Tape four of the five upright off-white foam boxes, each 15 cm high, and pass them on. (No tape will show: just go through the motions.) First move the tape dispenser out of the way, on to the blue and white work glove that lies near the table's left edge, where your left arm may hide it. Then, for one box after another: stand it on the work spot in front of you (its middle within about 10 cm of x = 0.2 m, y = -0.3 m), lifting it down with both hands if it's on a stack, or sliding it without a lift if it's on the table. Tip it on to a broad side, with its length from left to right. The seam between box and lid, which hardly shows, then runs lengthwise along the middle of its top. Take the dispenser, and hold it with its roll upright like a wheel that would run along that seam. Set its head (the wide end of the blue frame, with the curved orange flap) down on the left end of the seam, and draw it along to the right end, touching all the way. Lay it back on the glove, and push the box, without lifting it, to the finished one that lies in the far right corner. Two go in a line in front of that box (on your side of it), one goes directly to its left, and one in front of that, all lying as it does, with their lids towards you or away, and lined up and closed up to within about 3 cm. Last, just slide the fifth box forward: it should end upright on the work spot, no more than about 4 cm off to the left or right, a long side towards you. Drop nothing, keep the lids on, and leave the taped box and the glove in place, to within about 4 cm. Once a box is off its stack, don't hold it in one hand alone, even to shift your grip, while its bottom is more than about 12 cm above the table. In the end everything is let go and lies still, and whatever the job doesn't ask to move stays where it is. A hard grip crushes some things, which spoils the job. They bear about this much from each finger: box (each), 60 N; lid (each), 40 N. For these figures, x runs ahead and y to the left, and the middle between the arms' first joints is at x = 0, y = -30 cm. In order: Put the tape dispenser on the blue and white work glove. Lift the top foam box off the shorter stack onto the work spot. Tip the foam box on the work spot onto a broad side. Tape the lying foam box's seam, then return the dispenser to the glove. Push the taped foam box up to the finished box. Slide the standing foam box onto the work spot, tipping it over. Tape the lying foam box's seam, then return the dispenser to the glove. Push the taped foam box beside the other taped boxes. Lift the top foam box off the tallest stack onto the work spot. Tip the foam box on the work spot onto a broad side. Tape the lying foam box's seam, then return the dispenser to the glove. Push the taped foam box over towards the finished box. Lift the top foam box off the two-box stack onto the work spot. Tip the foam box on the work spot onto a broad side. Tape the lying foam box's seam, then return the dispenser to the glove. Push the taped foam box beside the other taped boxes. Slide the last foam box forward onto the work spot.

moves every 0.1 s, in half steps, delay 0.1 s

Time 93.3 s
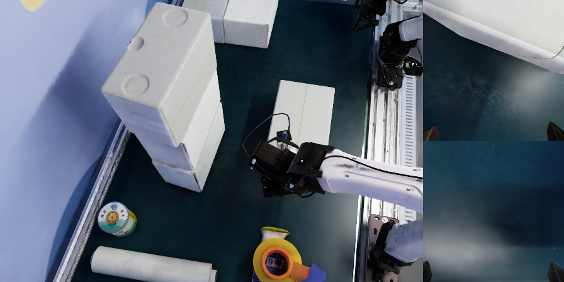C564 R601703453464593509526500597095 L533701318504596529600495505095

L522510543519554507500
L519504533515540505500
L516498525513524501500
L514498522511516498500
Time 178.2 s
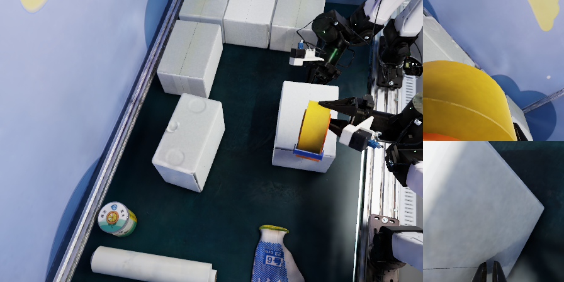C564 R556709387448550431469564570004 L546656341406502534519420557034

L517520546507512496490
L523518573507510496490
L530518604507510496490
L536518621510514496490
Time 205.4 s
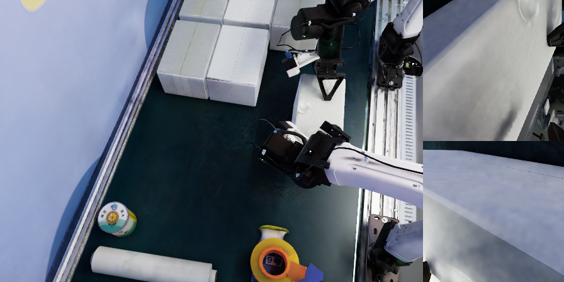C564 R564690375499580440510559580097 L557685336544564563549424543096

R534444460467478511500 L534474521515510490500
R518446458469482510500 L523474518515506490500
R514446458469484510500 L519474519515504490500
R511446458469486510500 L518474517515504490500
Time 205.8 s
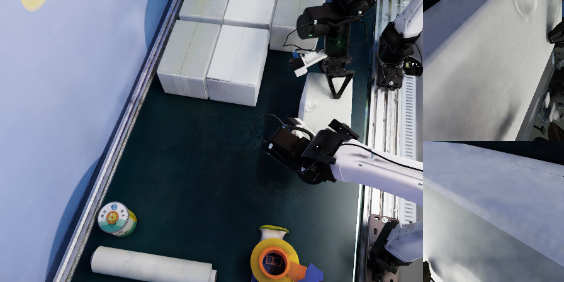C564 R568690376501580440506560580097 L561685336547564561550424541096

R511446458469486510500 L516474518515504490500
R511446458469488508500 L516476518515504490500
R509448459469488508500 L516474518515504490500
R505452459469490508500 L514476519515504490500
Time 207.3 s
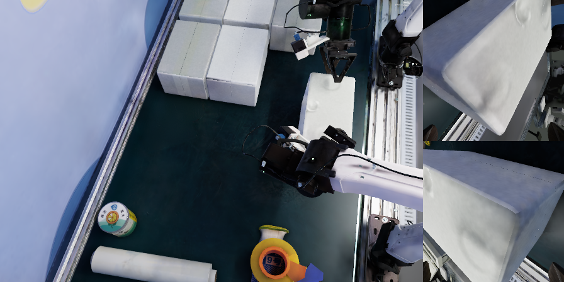C564 R568681384497577436507564577097 L556679329542563565547423543096

R540466537500494488500 L517478452489508486500
R535480523499496487500 L518492465488506484500
R531492511499498487500 L518500477489506483500
R523494507500500488500 L512502481489502486500
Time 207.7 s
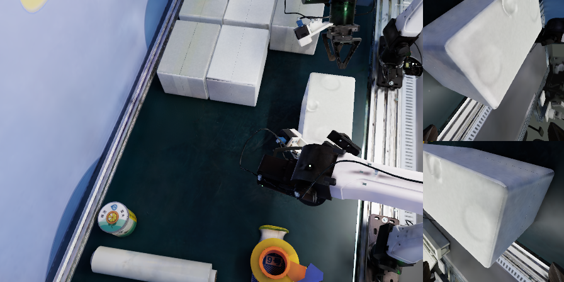C564 R570677389499577437505563577097 L556674324544563564549424541096

R516492507498502489500 L507504484489500486500
R514492508499504491500 L504504488490500488500
R511492507499504491500 L504504488490498488500
R510494505499504491500 L502504489490498488500
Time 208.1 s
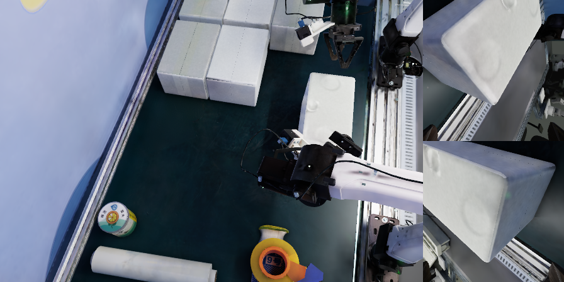C564 R572676390501577437505563577097 L556674323545563563549423541096

R507496503498502494500 L504504491491498489500
R506498501 L503502493495500492500
L504500495497500495500
hold
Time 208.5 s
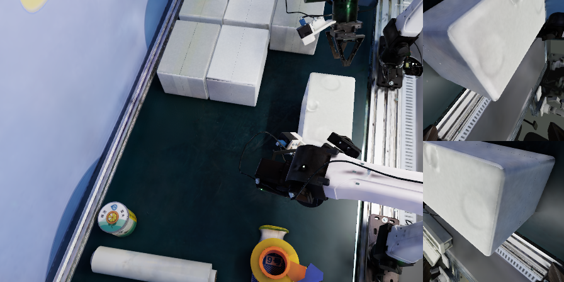C564 R573675390502577436508563577097 L557674322548563561545423544096

hold
hold
hold
hold
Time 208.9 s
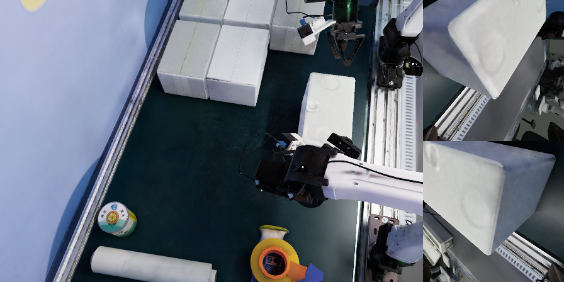C564 R573675390502577436508564577097 L557674322548563561545423545096

hold
hold
hold
hold
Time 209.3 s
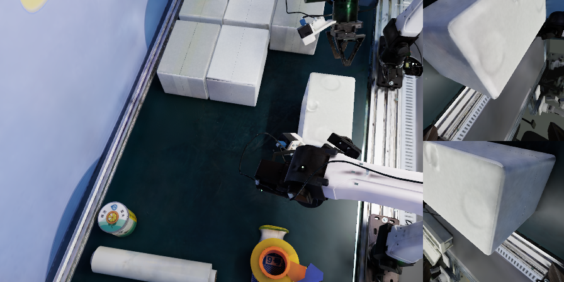C564 R573675390502577436508564577097 L557674322548563561545423545096

hold
hold
hold
hold
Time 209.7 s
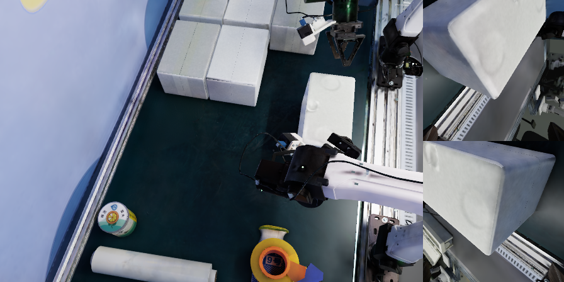C564 R573675390503577436508564577097 L557674322548563561545423545096

hold
hold
hold
hold
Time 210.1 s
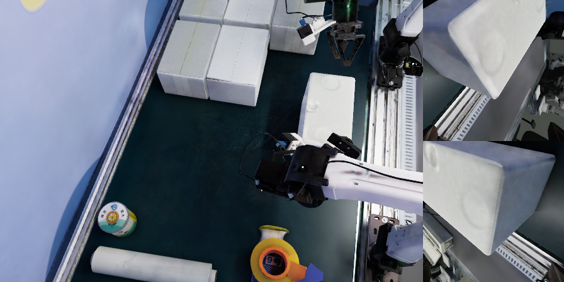C564 R573676390503577436508564577097 L557674322548563561545423545096

done
